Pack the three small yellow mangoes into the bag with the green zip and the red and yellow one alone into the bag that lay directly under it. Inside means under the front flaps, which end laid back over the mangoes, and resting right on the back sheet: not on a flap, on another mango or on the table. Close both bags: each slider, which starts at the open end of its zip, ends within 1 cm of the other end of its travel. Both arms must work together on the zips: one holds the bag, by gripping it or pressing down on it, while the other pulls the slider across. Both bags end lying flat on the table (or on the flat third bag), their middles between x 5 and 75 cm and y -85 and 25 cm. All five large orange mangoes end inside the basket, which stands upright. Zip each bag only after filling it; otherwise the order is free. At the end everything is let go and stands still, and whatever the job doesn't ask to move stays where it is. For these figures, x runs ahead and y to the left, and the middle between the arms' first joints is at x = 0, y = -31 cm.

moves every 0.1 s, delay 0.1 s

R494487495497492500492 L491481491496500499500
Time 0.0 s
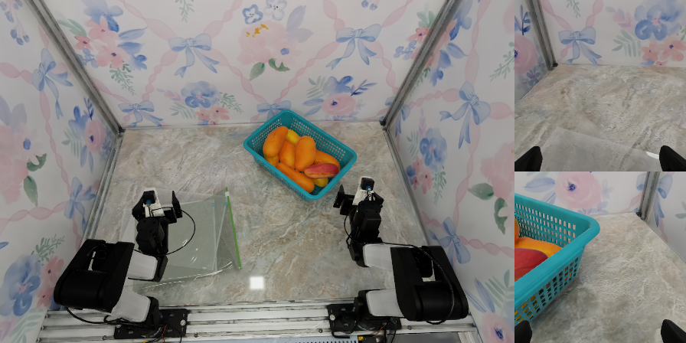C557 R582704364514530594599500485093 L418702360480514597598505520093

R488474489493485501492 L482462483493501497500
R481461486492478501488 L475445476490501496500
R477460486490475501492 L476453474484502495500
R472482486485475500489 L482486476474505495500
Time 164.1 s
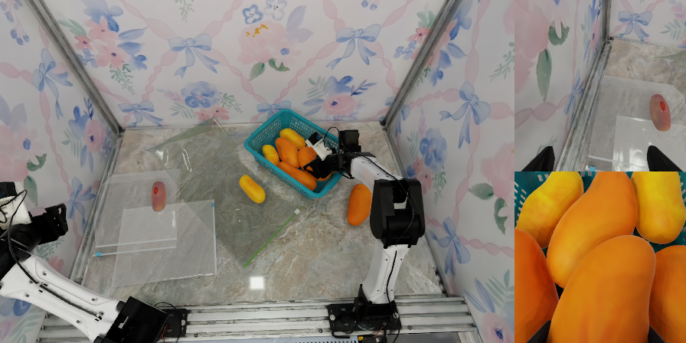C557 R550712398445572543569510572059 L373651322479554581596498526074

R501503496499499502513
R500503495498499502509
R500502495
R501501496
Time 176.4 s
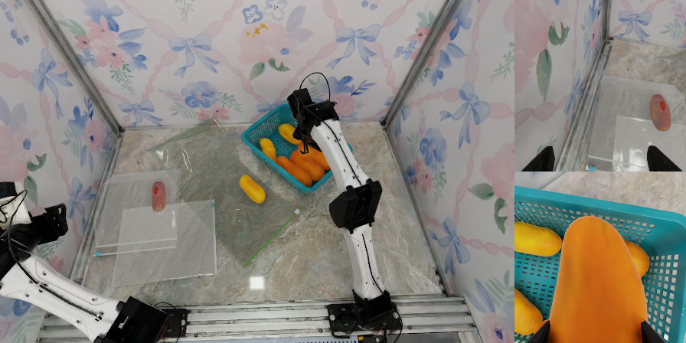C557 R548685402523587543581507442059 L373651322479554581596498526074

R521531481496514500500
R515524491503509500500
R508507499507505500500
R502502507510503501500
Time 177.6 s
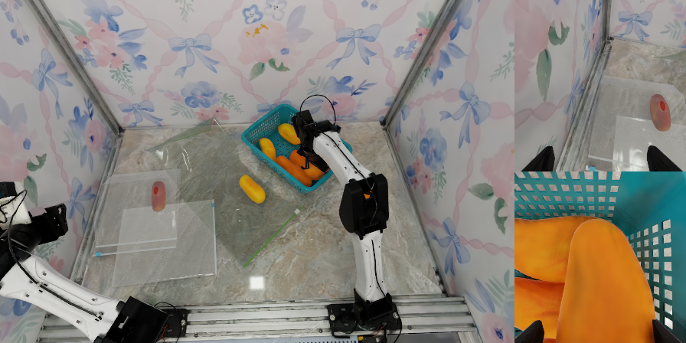C557 R554703396528590534572504431076 L373651322479554581596498526074

R502497499
R501483498
R499468497
R498458492500500501500
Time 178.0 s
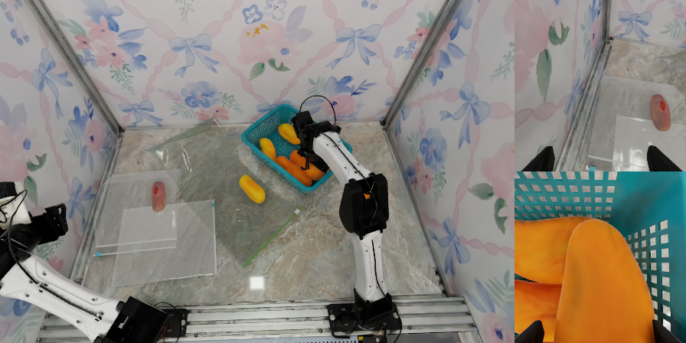C557 R554702396529589534572504430076 L373651322479554581596498526074

R498458486
R498475467493500503495
R496487455490499505495
R493493451490498507492
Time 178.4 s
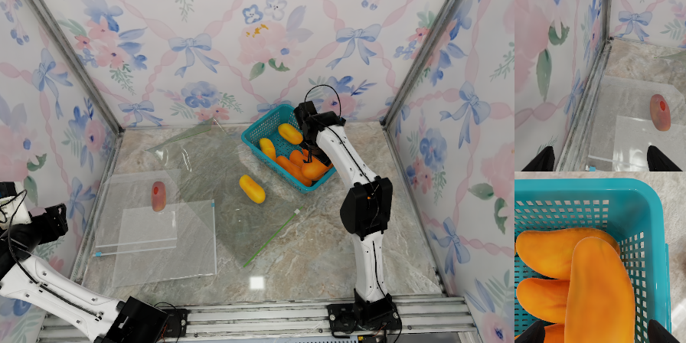C557 R555692394528589535571505429073 L373651322479554581596498526074

R491496464492498507492
R490499471493498507492
R490502475493498507492
R491504473493498506492
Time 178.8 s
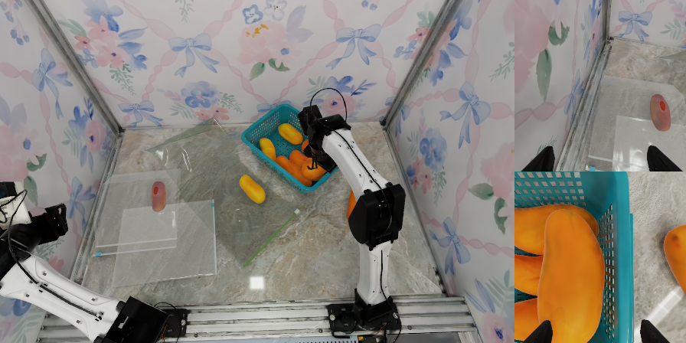C557 R555690384524592530570505429062 L373651322479554581596498526074

R490501476494498506492
R491498479495498505492
R491499482496498505492
R492500482495498505492
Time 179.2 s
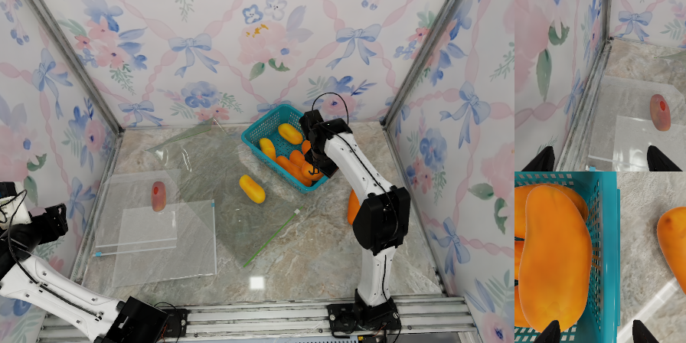C557 R555690379521594527570504429051 L373651322479554581596498526074

R492500482495498504492
R492499483496498504494
R493500483496498504500
R493499486496498504500
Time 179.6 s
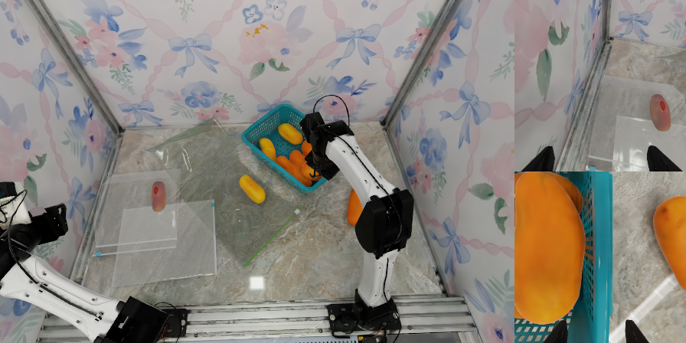C557 R554690375519595525570504429042 L373651322479554581596498526074

R493499491497498503500
R494499493497498503500
R494499493497498502500
R494499493497498502500
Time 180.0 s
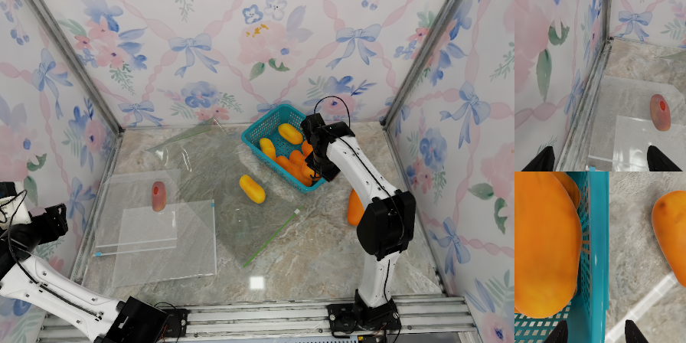C557 R554690374518595524571505429041 L373651322479554581596498526074

R496499494498498502500
R497499496
R499498498
R500499498
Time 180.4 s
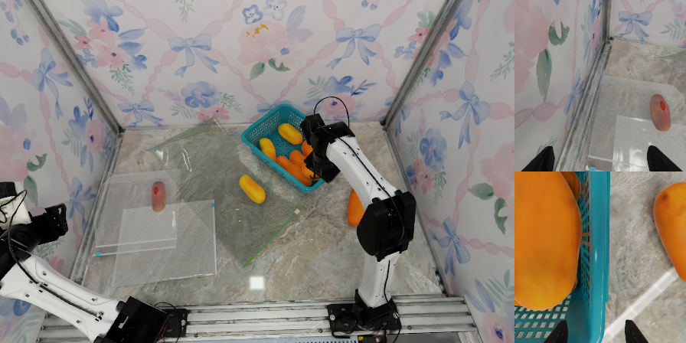C557 R553690373516596523571505430041 L373651322479554581596498526074

hold
hold
hold
R497510497499500499495
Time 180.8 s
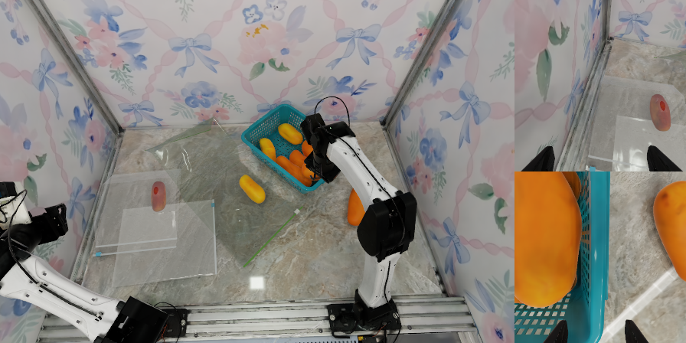C557 R553690373515596523571505430041 L373651322479554581596498526074

R494519494499500498495
R492526494499500498495
R493527498
R498524505503502500500
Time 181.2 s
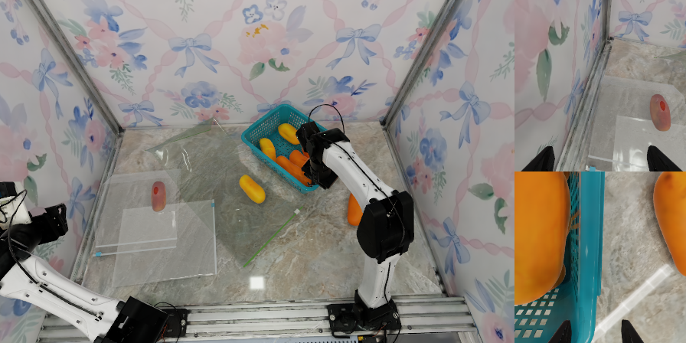C557 R551696368517597518573500432036 L373651322479554581596498526074

R502522510505503500500
R503513511505503500500
R503506510504503500500
R503501509504503500495
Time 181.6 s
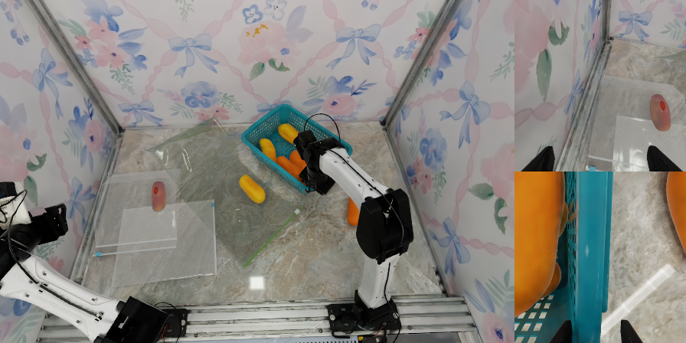C557 R550703368516597519573501432035 L373651322479554581596498526074

R503500508503503500495
R503500506503502499492
R503500505502502499492
R503500505502502499492
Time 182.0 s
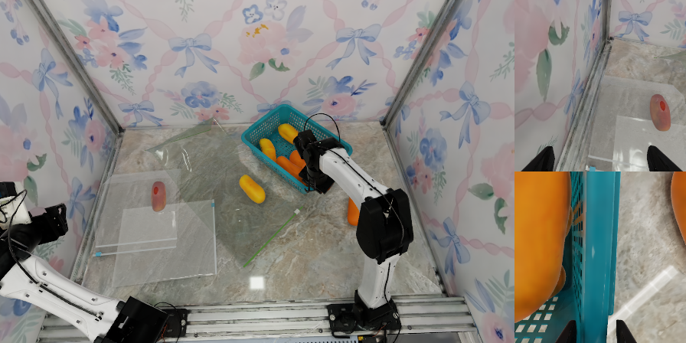C557 R550703369516597520573502432025 L373651322479554581596498526074

R504501503501502499492
R503500503501501499492
R503501501500501499492
R503501500500501499492
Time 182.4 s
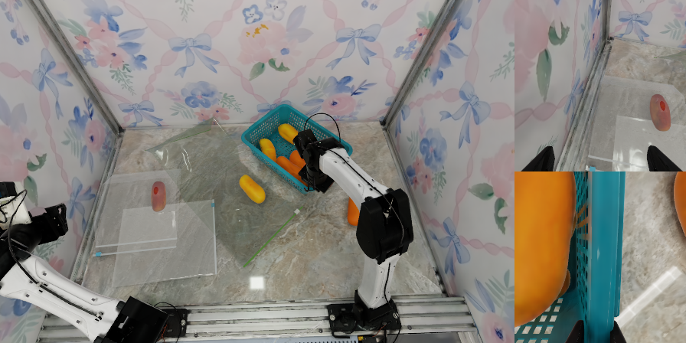C557 R550703370515596521572504431018 L373651322479554581596498526074

R503501500500500499495
R503501500499500498495
R505501495499499498506
R507501489
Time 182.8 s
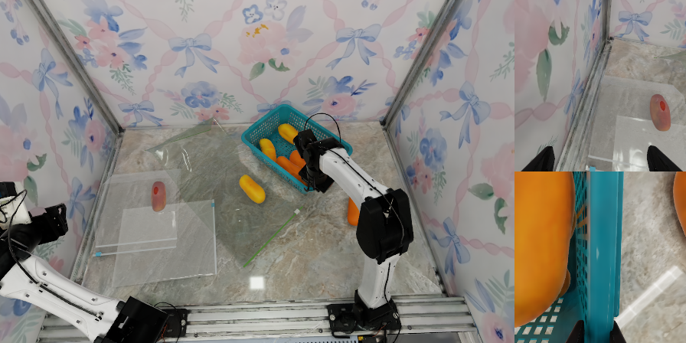C557 R550703370516596521572504431018 L373651322479554581596498526074

R508501484
R509501480
R508501477498498499500
R508500476497498499500
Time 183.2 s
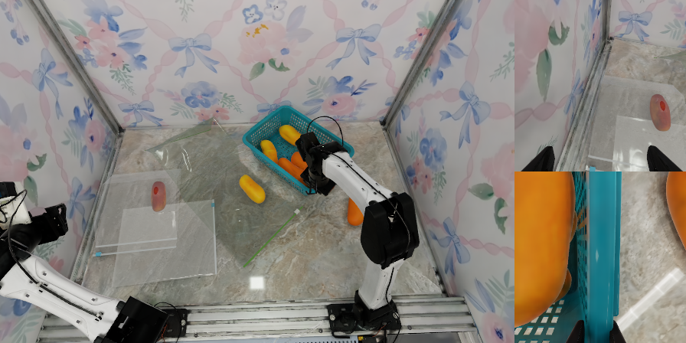C557 R552703368516596524572505431017 L373651322479554581596498526074

R506500481497498499500
R503501487497498499500
R501500491497498500500
R501500491497498500500
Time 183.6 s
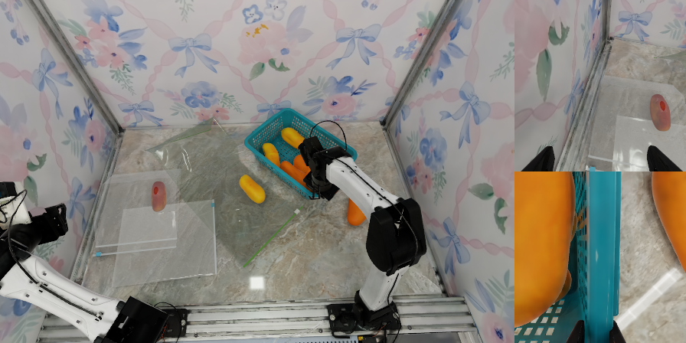C557 R553703364516596524572505431017 L373651322479554581596498526074

R501500491497498500517
R501500491497498500517
R500500493497498500511
R498499498
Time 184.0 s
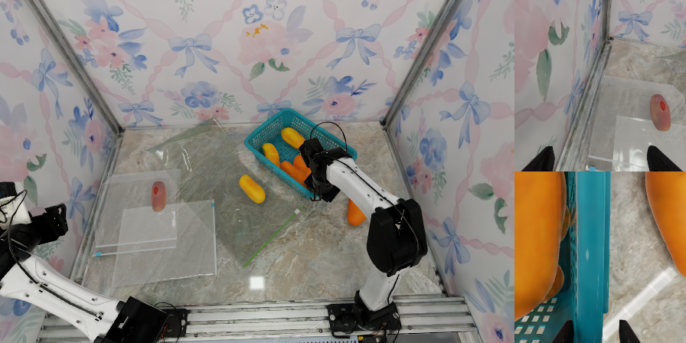C557 R554703363517596522573503431033 L373651322479554581596498526074

R498499499
R498499499
R498484499
R497469500
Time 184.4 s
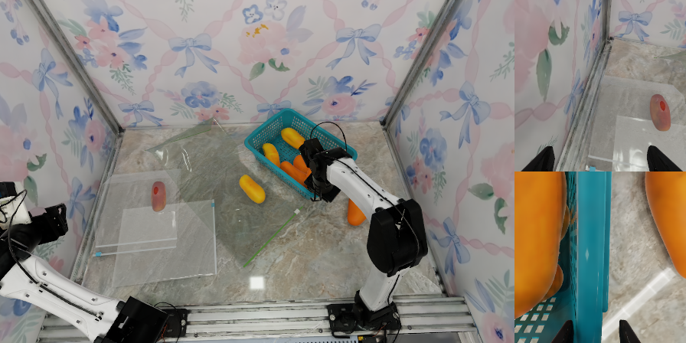C557 R554703362517596521573502432033 L373651322479554581596498526074

R494461505501499502500
R492461510502498502500
R489474513503490503505
R486486515503483504505
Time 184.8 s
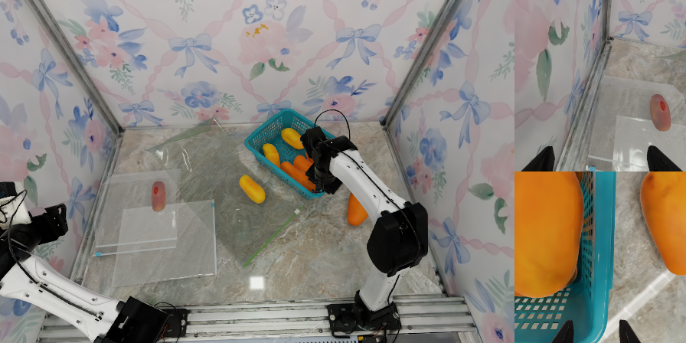C557 R553691364516596524574505433034 L373651322479554581596498526074

R483498520503478505506
R479498528506475507500
R476498535509474509506
R474497539510473510505
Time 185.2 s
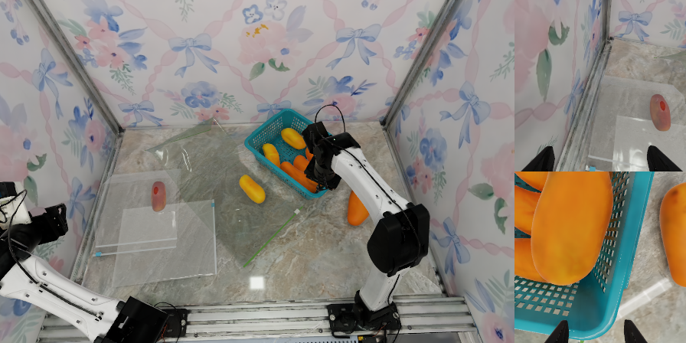C557 R551689367509596527585507449041 L373651322479554581596498526074

R472498541511473510506
R472498542511472510500
R471499544511472510506
R470500545511472510500
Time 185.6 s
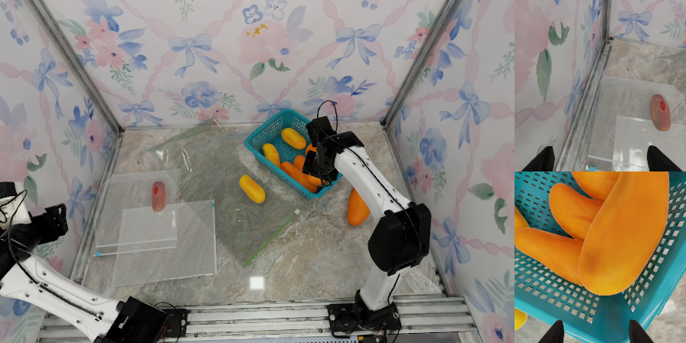C557 R546688374494594533595516472048 L373651322479554581596498526074

R469501544511472510506
R469500543511471510500
R469499543512471510506
R470498543512471510500
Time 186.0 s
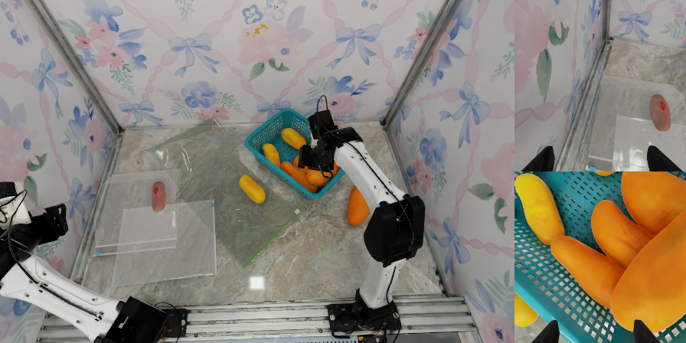C557 R541689383479591535597523497055 L373651322479554581596498526074

R470498541512471510506
R470499539511471511500
R471502536511471511506
R473504533511471511500
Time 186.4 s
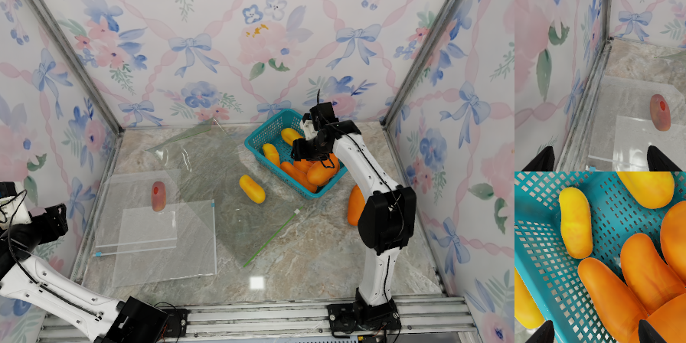C557 R536689392464587534593530523061 L373651322479554581596498526074

R475511529509478509500
R477514525507485507500
R479516523506491506500
R481514522505494506500
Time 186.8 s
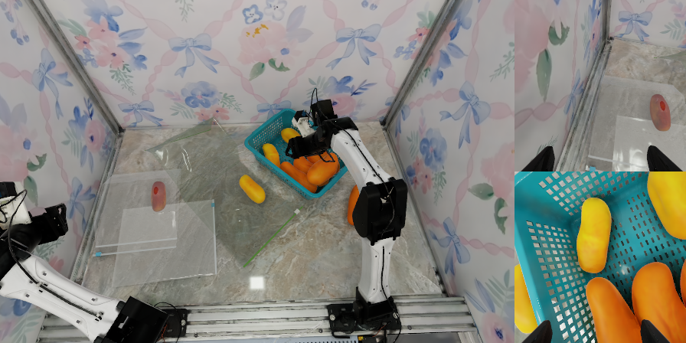C557 R533693397454584530586533540064 L373651322479554581596498526074

R482511522505496505500
R483509520505497505500
R484508519505497505500
R484508518504497505500
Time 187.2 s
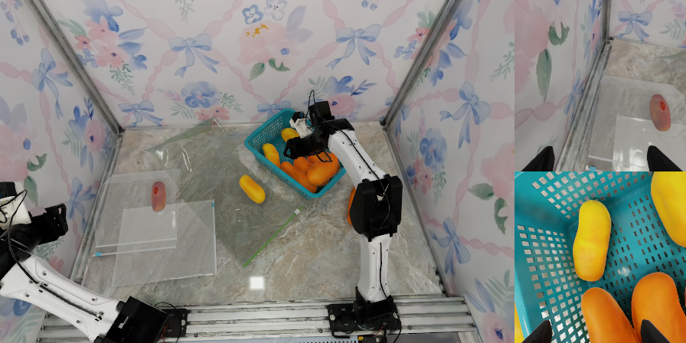C557 R532696400453583530585533541064 L373651322479554581596498526074

R483510518504497505500
R483511517503497505500
R484509515503497505500
R484505514504497505500
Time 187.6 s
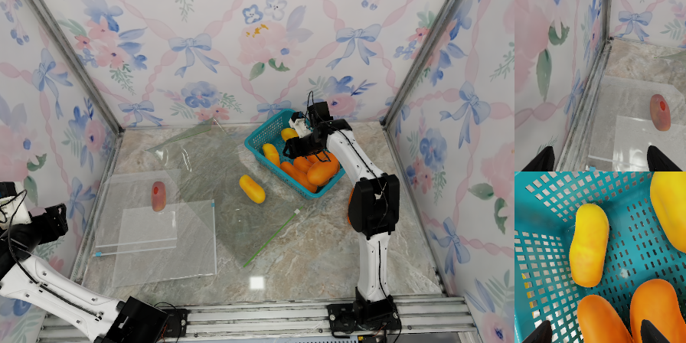C557 R531698401453583530585533541064 L373651322479554581596498526074

R484503512504497505500
R484502512504497505500
R484502511503497505500
R484503511503497505500
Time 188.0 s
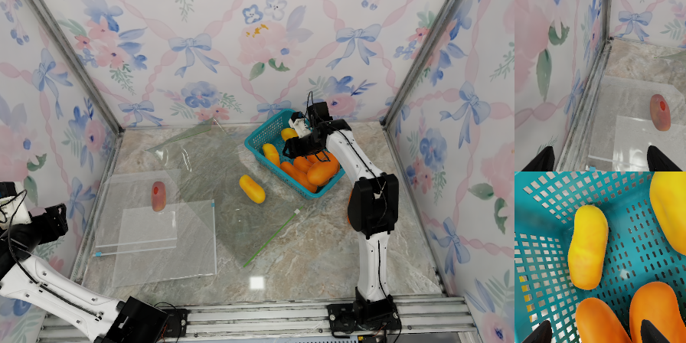C557 R531698402453583531585533542064 L373651322479554581596498526074

R486503509503498504500
R491502506502499503500
R495500503
hold
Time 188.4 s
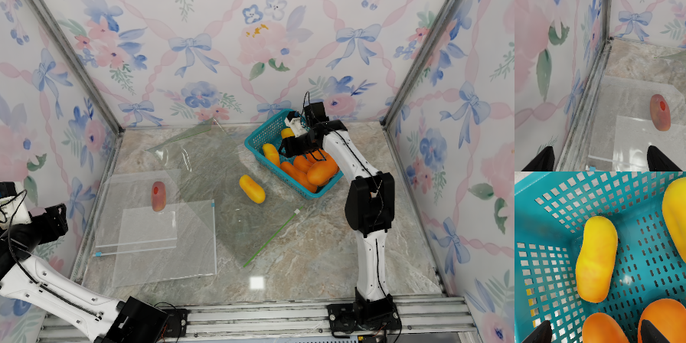C557 R527699404449580532582534545064 L373651322479554581596498526074

hold
R502502499
R502503499
R502503498
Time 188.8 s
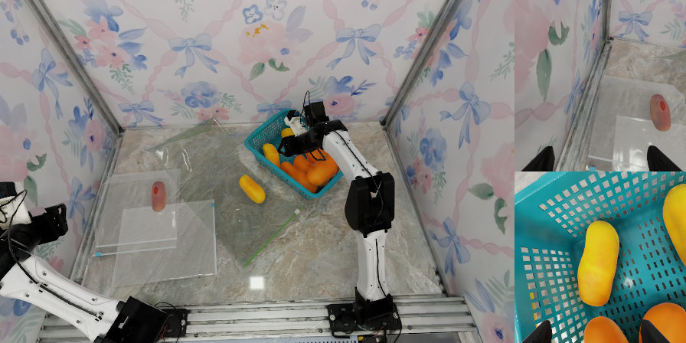C557 R527699405449579532582535545064 L373651322479554581596498526074

R502503498
R502503498
R502503498
R502503498
R501502499
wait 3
R496508507500501500500
R491516515500502501500
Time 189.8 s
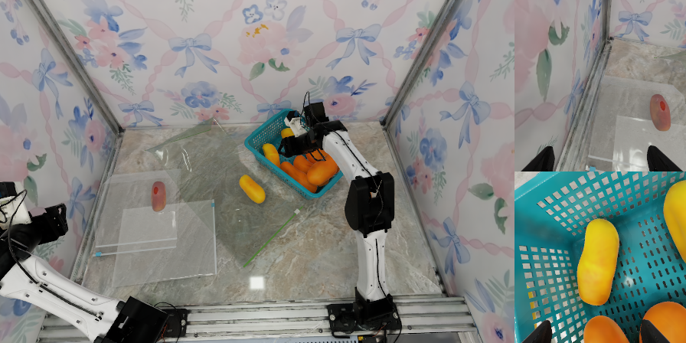C557 R527699405449580532582535545064 L373651322479554581596498526074

R486523521500502502500
R482523525502502503500
R480518524504502502500
R479513524505501502500
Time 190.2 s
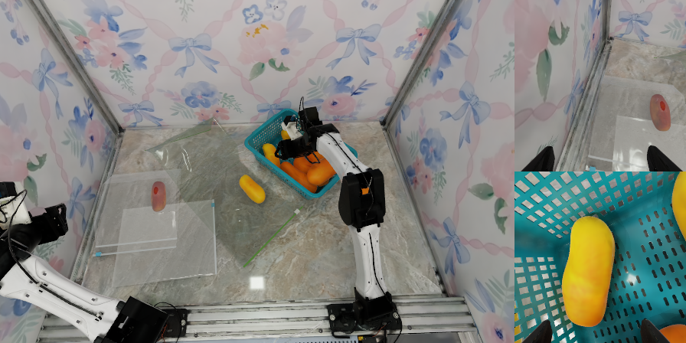C557 R524712409449581529583538541064 L373651322479554581596498526074

R480509523506501501500
R482508521506501501500
R486507517505501500500
R491501514505501500500
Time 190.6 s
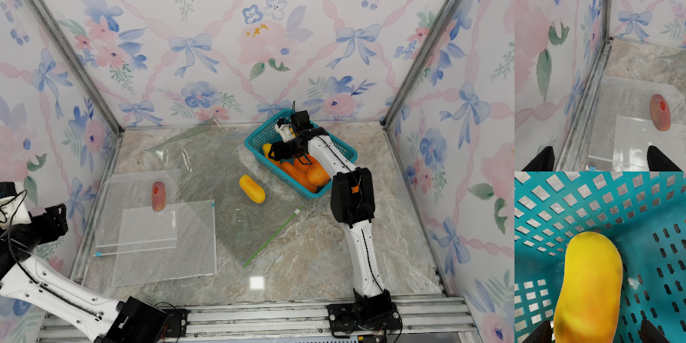C557 R519717412448580530583538541064 L373651322479554581596498526074

R492499514505501500500
R493498513505501500500
R492499514505501500500
R492502512504500500500
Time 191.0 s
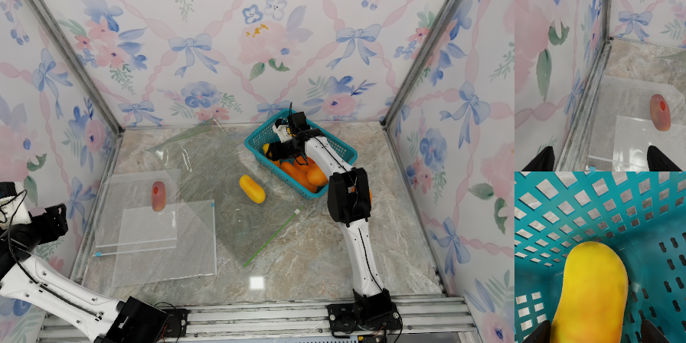C557 R517719414448579531583539541064 L373651322479554581596498526074

R492502511503500499500
R493502510503500499500
R494503509503501499500
R496501506
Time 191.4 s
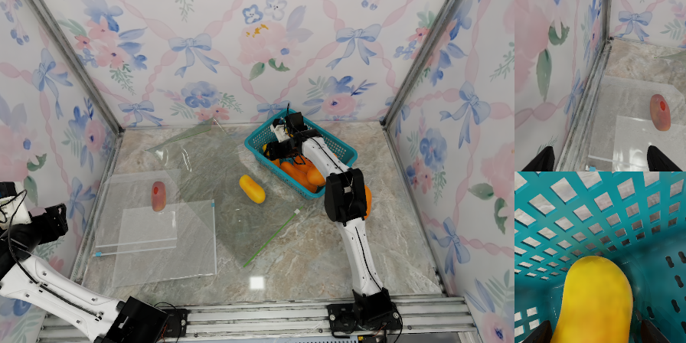C557 R515721416447579531582538542064 L373651322479554581596498526074

R497499506
R497498506
R498497506503500499500
R498496506503500499500
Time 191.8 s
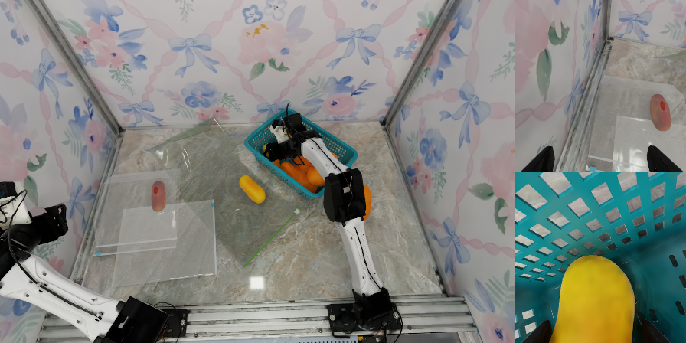C557 R515722416448579531583538541064 L373651322479554581596498526074

R498496506503500499500
R498496505
R498497503
R499498501
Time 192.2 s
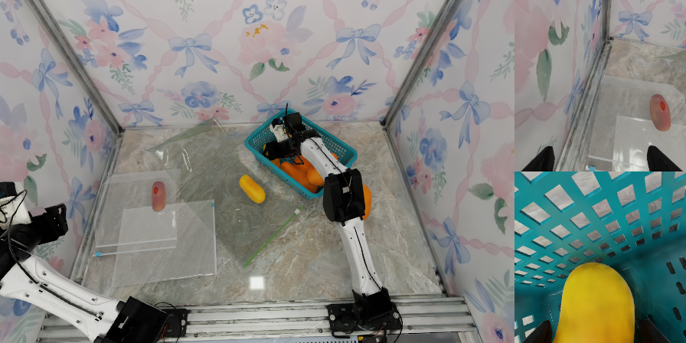C557 R514722418448579533583537542064 L373651322479554581596498526074

hold
hold
R500500499500500500495
R500500499500500500495
R500500499500500500492
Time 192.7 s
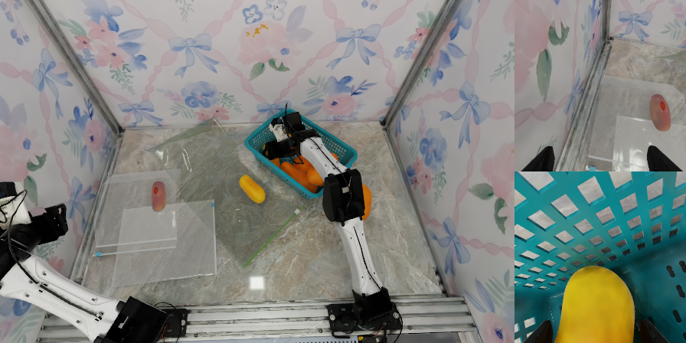C557 R514721418448579533583537542062 L373651322479554581596498526074

R500500499500500500492
R500500499500500500492
R500500499500500500492
R501500499500500500492
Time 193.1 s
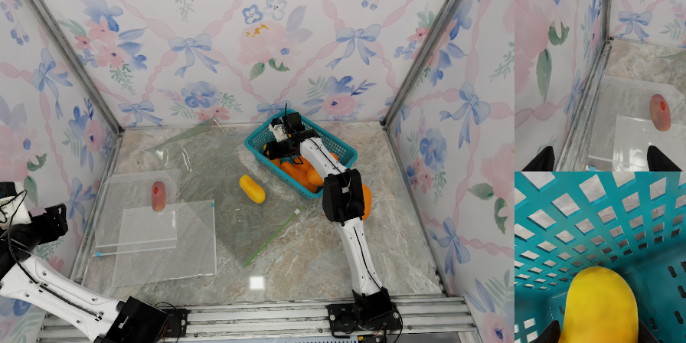C557 R514722418448579533583537542051 L373651322479554581596498526074

R501499499500500500492
R501498499500500500492
R502497499500500500492
R501497499500500500495
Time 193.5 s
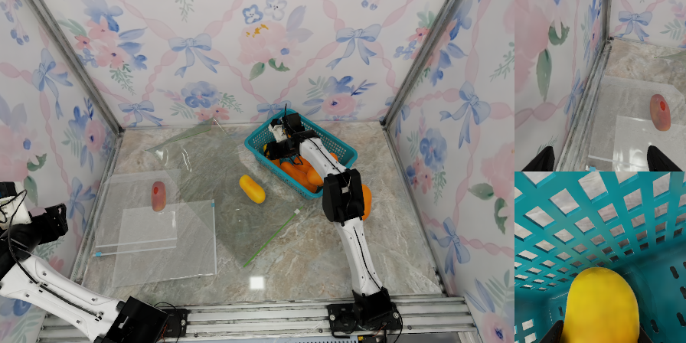C557 R513722418448579534583537542046 L373651322479554581596498526074

R501497499500500500495
R502486499500500500506
R503474498
R503462498501501501500
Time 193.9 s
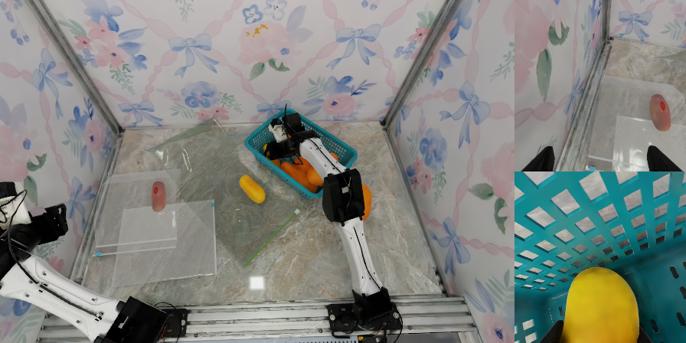C557 R514722418448579533583537542046 L373651322479554581596498526074

R503452498
R502443500504501502500
R502437502505501502500
R502430502508502503500
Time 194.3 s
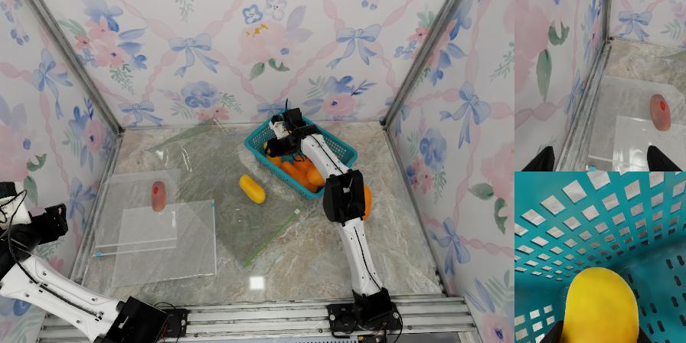C557 R514715417449580532583537542045 L373651322479554581596498526074

R502426501509503504500
R503424499510504505500
R503420501512505506500
R502438502510504505500
